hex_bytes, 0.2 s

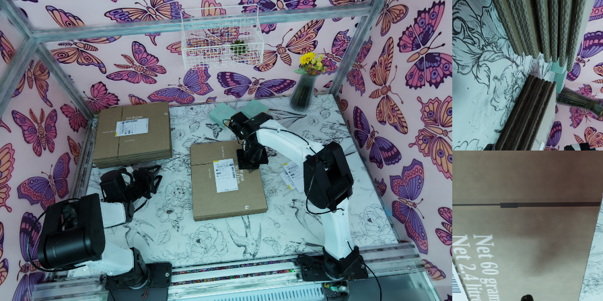R 67 795 414, -4 100 -7, 99 5 9, 0. L -272 806 412, 47 40 78, 10 -91 41, 47. Camera 876, -2 85 53, 100 3 0

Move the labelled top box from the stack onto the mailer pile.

80C9138147FB800808FFF72E7E183777366F8837F6
